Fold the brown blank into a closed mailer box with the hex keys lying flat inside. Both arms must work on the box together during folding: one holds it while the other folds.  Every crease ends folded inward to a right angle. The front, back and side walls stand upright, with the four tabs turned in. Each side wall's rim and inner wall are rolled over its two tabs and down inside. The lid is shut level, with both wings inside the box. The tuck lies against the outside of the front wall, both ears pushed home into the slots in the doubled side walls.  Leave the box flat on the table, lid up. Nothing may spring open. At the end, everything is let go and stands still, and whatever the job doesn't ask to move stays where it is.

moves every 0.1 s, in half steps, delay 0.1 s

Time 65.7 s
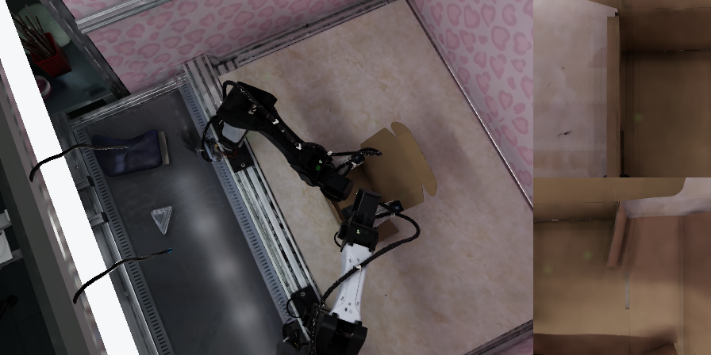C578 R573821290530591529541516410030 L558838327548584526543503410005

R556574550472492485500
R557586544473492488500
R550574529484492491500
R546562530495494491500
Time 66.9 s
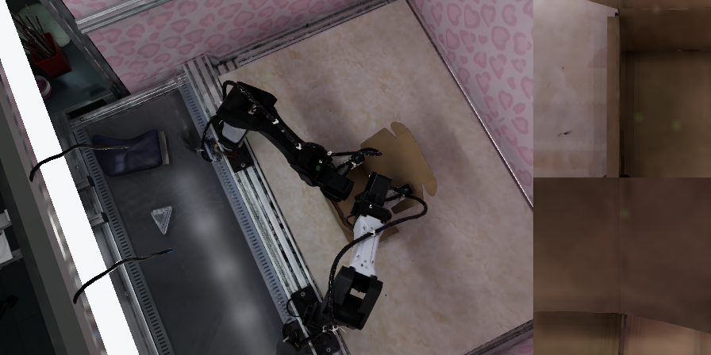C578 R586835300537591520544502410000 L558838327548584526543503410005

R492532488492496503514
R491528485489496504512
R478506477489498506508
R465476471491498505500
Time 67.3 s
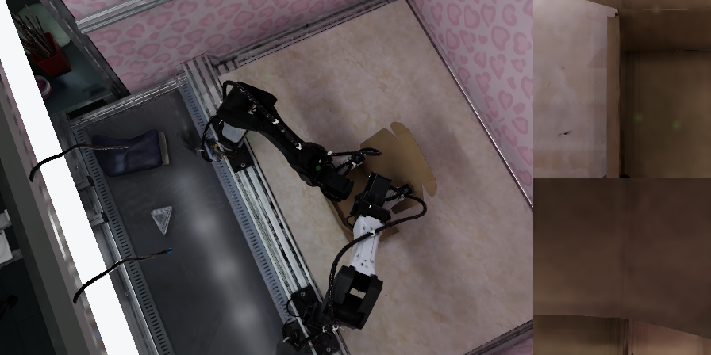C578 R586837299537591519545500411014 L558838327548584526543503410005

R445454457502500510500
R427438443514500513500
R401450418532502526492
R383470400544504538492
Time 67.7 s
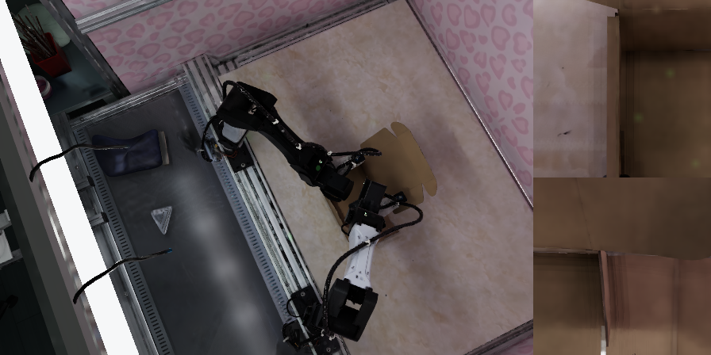C578 R578832290533592521545504411010 L558838327548584526543503410005

R391506411544504540490
R409522443543504537495
R455534493532502526500
R490540522521502516500
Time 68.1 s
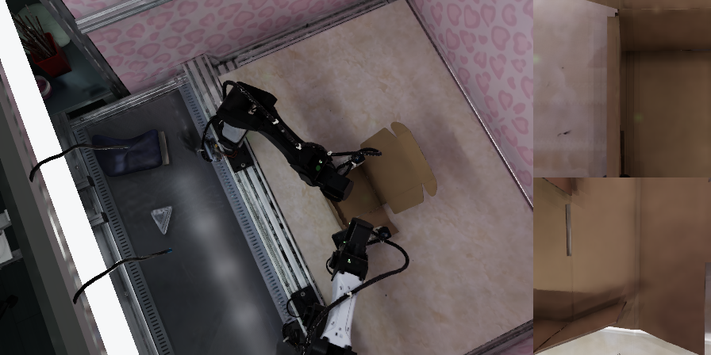C578 R563837273518592535541525412000 L558838327548584526543503410005

R522518552518500508500
R536502567518500504500
R532486578518496499500
R527472589519496498500
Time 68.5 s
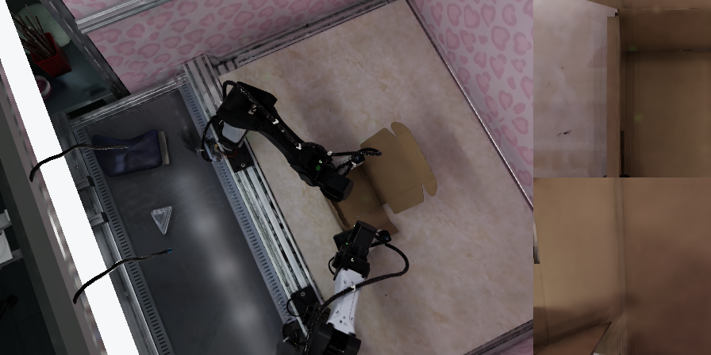C578 R567843276515593534537526411000 L558838326548584526543503410005

R517466584519494498500
R507470571516496499500
R497474554513496500500
R494478543512496499500
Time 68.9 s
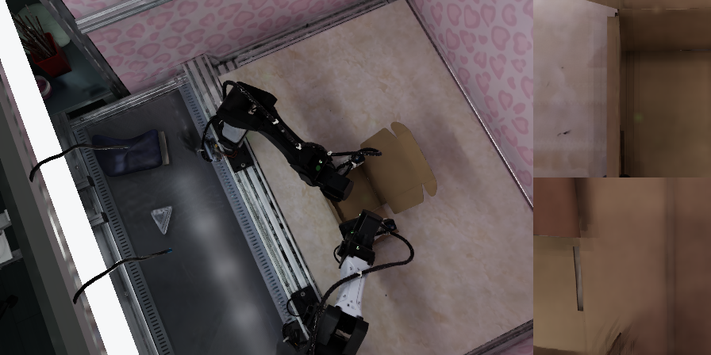C578 R569842285516592537539529412000 L558838326548584526543503410005

R495478535511498501500
R497478531511500501500
R499478530511500501500
R498478528511500501500
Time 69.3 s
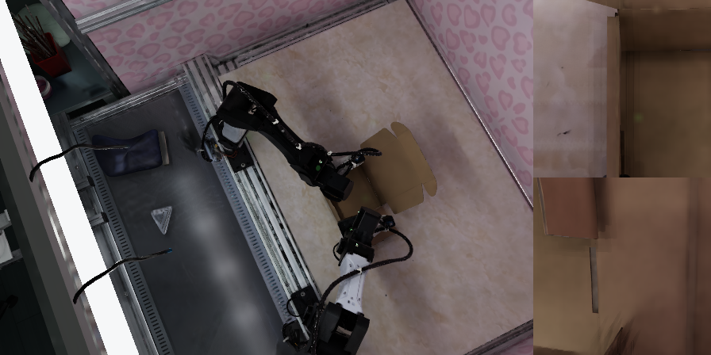C578 R569842286516591537539529413000 L558838326548584526543503410005

R499478526511500501500
R499478526511500501500
R498482523511500501500
R497488516506498501500
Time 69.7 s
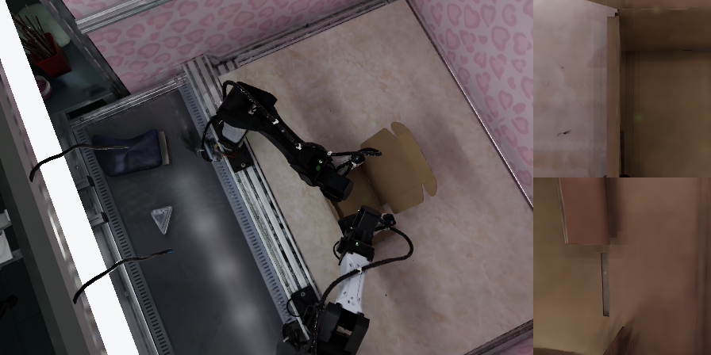C578 R569840288517590540539531413000 L558838326548584526543503410005

R499494508
R498496504
hold
hold
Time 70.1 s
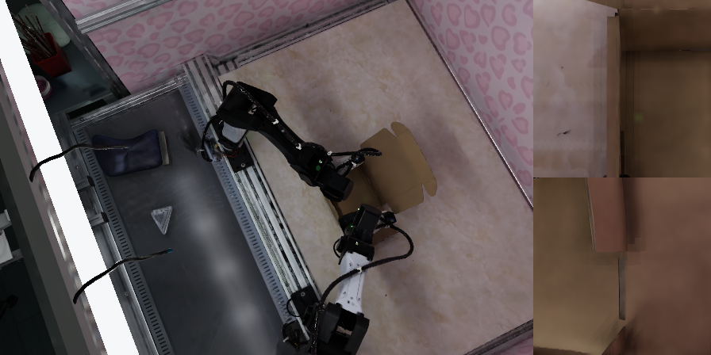C578 R569839289516590541539533414000 L558838326548584526543503410005

hold
R502480486
R505460474
R544440452512498512500
R583430434523494522500 L499500502498500499496
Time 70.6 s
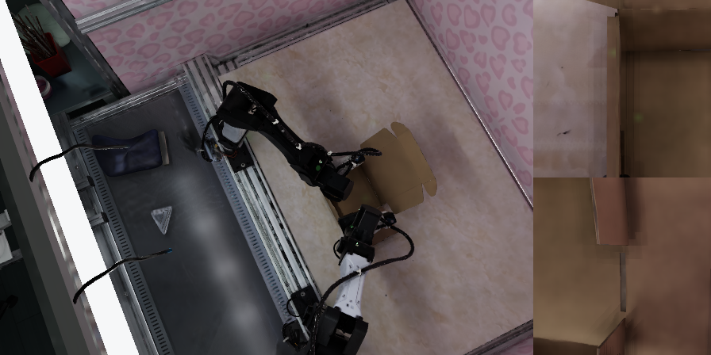C578 R570835288514589544538536415000 L558838326548584526543503410005

R596454414532490530500 L499500502495500498496
R572478410540478533500 L497500501493500497496
R521524435541470530500 L497500501489502495496
R491554463541470525500 L500498500489502495496
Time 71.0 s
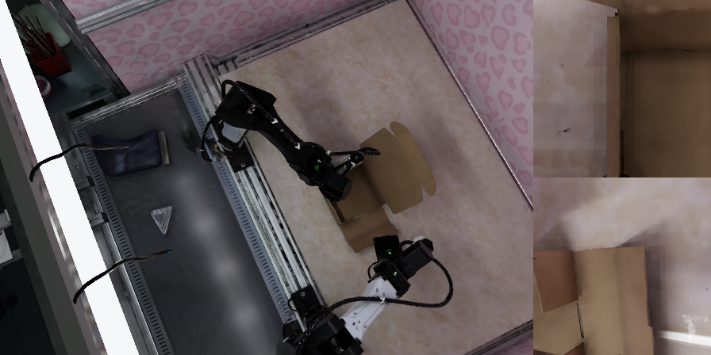C578 R592829271508581558525554420000 L557839326549584524543501410005

R458580510530470516500 L504496502490500493496
R452588538521478507500 L506496501490500493496
R464566554516486499500 L507496499492498494496
R478546558513492495500 L507496499493498497496
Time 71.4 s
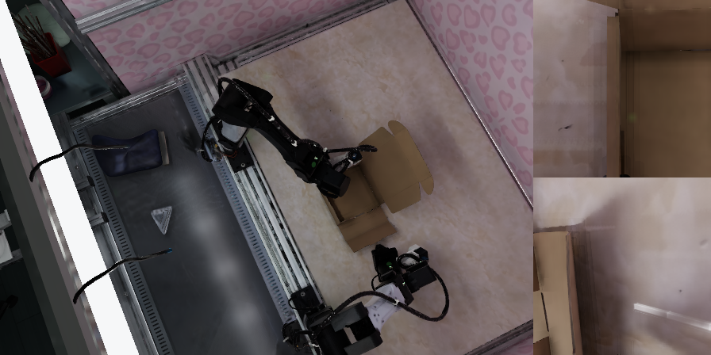C578 R585844273493576565529563428000 L557839327550584521542498409005

R486520560511500496500 L507496499495498498496
R482508560508502497500 L508496497495498498496
R480488548494504495500 L505496498495498498496
R484476535482506492500 L505496498
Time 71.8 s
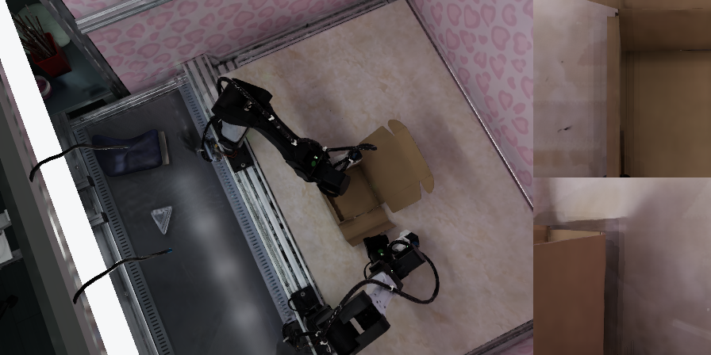C578 R581845283493574567533565432000 L557839327550584521542497410005

R489460528477508492500 L504496495
R494446528478508490500 L504498495
R489462524479510493500 L504498495501500498496
R483482519476510496500 L502498496506500501496
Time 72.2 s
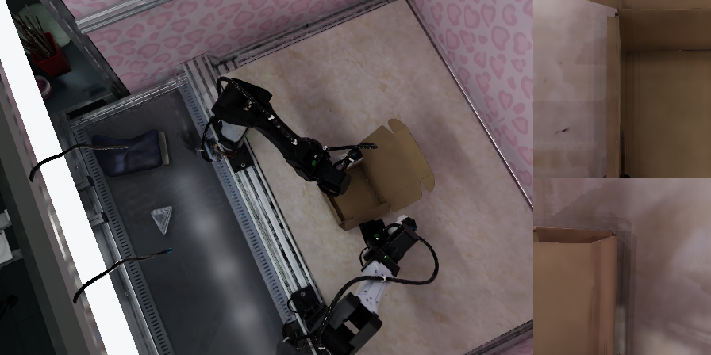C578 R579837292498578562538558428000 L558838327550584520543496410005

R485498504478510499500 L502498496510500502496
R493502497485508500500 L503498497514500504496
R501508489488508501500 L504498500514500504496
R501508489491506500500 L504502500514500504496
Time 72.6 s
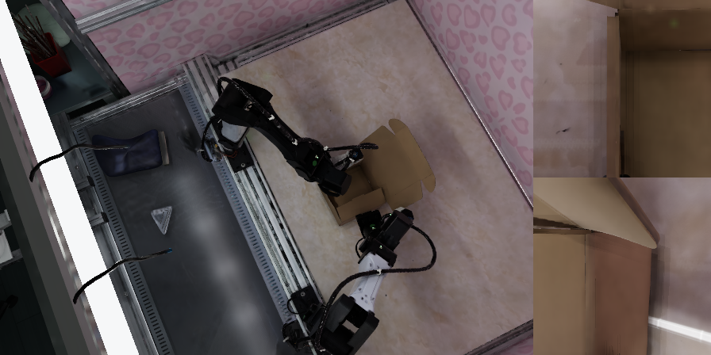C578 R578836293500582557536553423000 L558838327549584521543498410005

R499506493493504501500 L502502501512500503496
R499506493 L504502502512498503496
R501504494 L501502503511498501496
R501504494 L501502503511498501496
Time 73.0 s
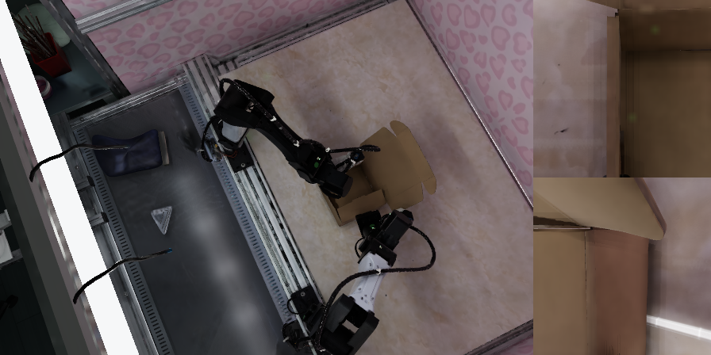C578 R578836293501583555535552422000 L558838326549584523543500410005

R500504496 L501502503508500501496
R500504496 L500500504
R499504497 L500498504
L498500504
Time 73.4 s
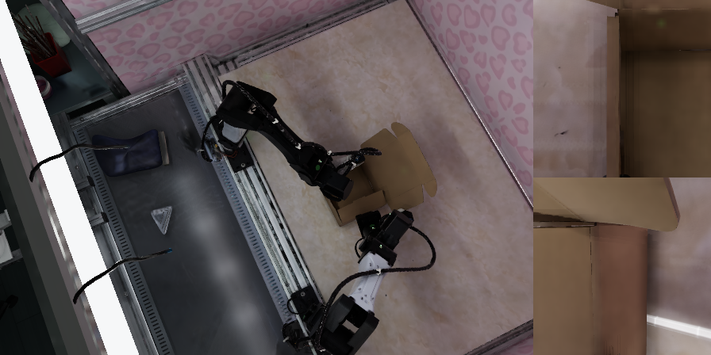C578 R578836293501584555535551421000 L558838326549584525543502410005

hold
hold
hold
R502490495487500494517
R504476491475500488517
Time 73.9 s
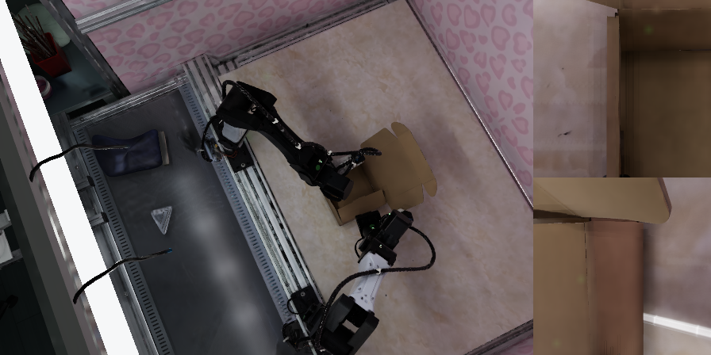C578 R577836292501585553535550420004 L558838327548584526543503410005

R502474496472498485530
R497476503474498486518
R493498497470500489526
R493512490467504490517
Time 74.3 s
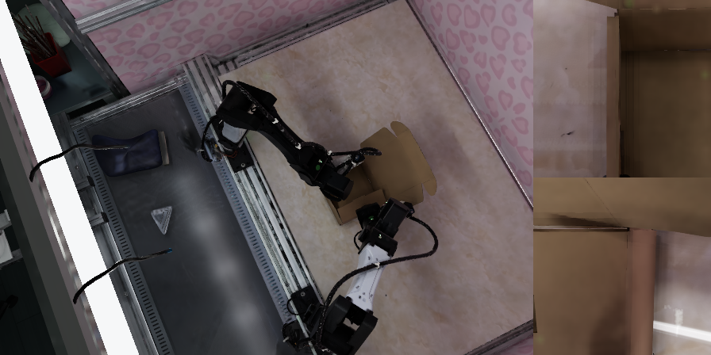C578 R577830295507590544541537417043 L558838327548583526543503410005

R494522493467504490519
R497526497468504488510
R500536496466504487500
R501538492467506485495
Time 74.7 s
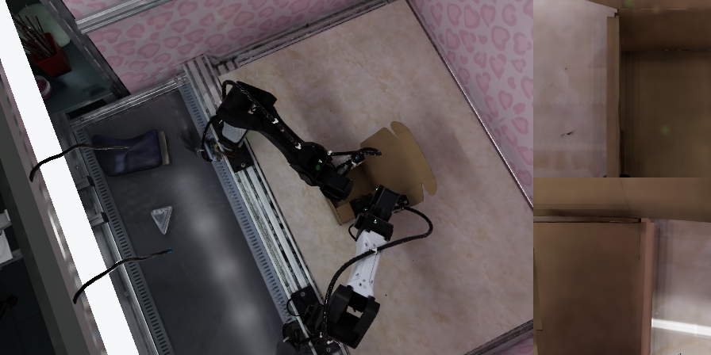C578 R575834297511595530543522412061 L558838327548584526543503410005

R505534489469506486495
R507528484474506486481
R510522483479506488483
R511522481481504489491
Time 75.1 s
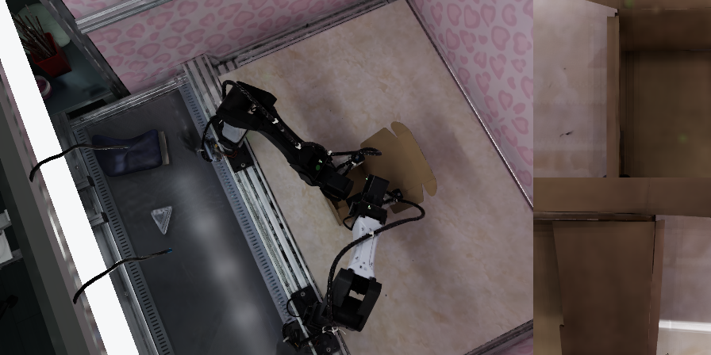C578 R575839298517597518543509410040 L558838327548584526543503410005

R508520482483504490500
R508516482485502493484
R508514482487502494484
R508508482491502496481
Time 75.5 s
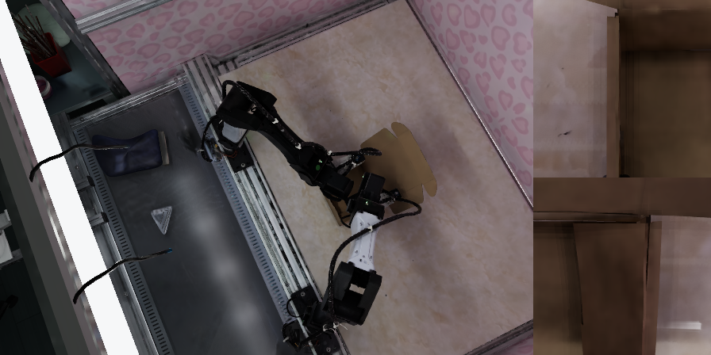C578 R576841296520597512543502410024 L558838327548584526543503410005

R507506484493502497488
R505504489495502498488
R502504495498502499493
R501504498500502500492
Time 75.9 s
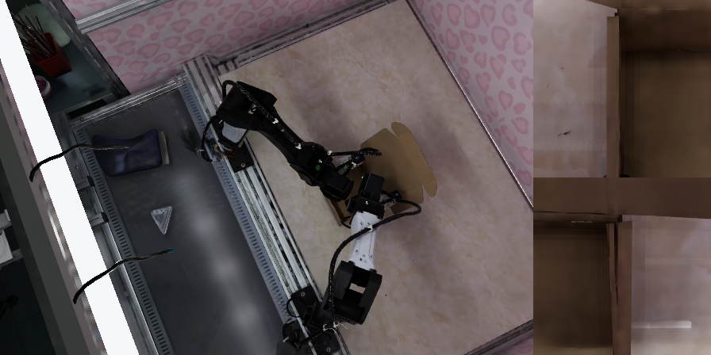C578 R576841294522597508542498409006 L558838327548584526543503410005

R499504502502500501494
R499504502502500501495
R499504502502500501495
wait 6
R500504500500500500514 L500500500500500500514
R500504500500500500510 L500500500500500500511
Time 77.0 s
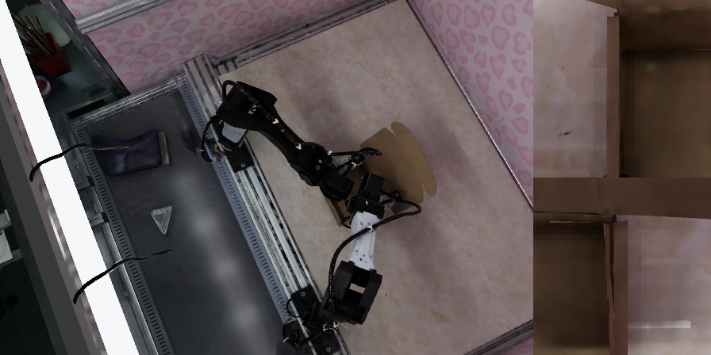C578 R576841295522597509542499409007 L558838327548584526543503410007

R500504500500500500507 L500500500500500500508
R499504493
R497504488
R499502488
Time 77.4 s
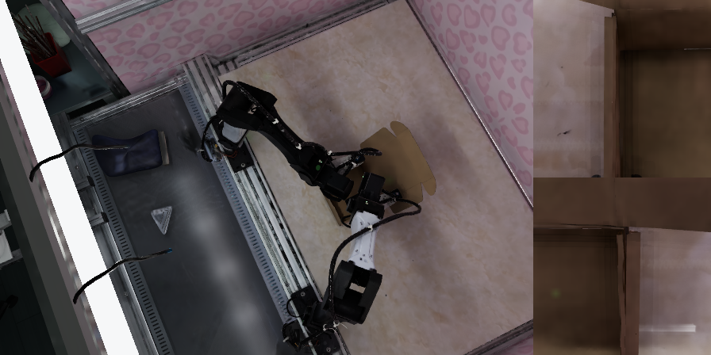C578 R577841296522597511542500409015 L558838327548584525543503410016

R498502490
R497480492 L496478498
R495458491 L492458499
R494414493 L485416493
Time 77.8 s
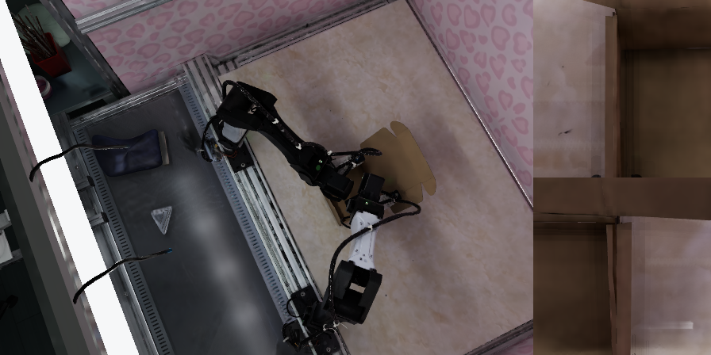C578 R576842294521597507542498409015 L558837327547584526543504410016

R495372502 L480378491
R460350495506492496512 L481374513492510483510
R422350478506484496512 L481394542487520475510
R367378450502472496523 L484438578482538463518
